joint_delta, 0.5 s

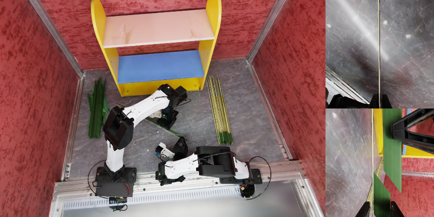R joints 93 123 72 -82 73 48, 151 -20 93, 97 -17 -19, 19 -6 98, 21. L joints -46 111 95 -81 10 -105, 211 46 112, -22 -2 -97, 85 -50 -18, 2. Camera -150 47 968, 48 3 -88, 1 -100 -2

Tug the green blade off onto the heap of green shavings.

R498501500501500492479 L504509573431498503498
